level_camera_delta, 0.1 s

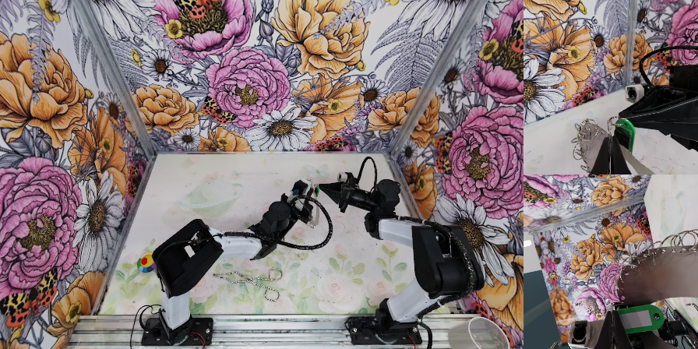R 195 652 501, -93 -3 36, -13 96 -24, 1. L 153 662 489, 64 -1 77, 77 0 -64, 2. Camera 886, 0 76 65, 100 0 0

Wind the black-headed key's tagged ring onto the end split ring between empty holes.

R498506498496499501499 L500499499506500495498
